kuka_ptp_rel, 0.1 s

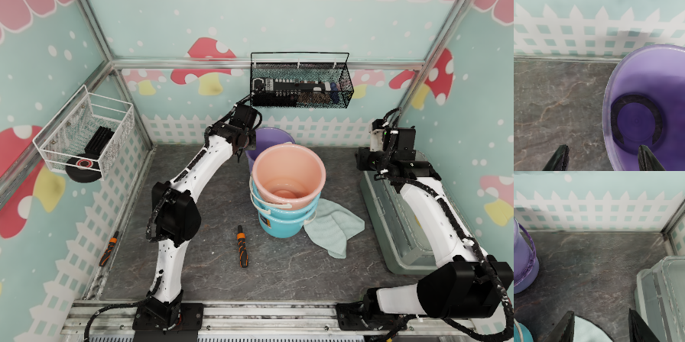R joints 0 79 78 -34 0 1, 415 -304 291, 81 -1 -58, 0 -100 1, 42. L joints -27 122 125 -50 -17 -20, 527 97 239, 71 -3 -70, 0 -100 4, 50. Camera -128 59 848, 64 -2 -77, 0 -100 2

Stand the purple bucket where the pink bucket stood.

R: GRIP(42.0)
L: GRIP(50.6)
